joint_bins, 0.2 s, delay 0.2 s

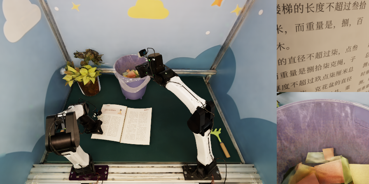R joints 34 123 125 -26 -1 0, 522 44 310, 76 51 -41, 56 -83 0, 29. L joints 13 94 50 -58 27 21, 217 275 31, -10 -48 -87, -8 -87 49, 0. Camera -146 73 872, 64 -3 -77, -1 -100 4

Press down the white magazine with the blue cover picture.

128 87 84 131 128 128 56 128 128 128 128 128 128 0
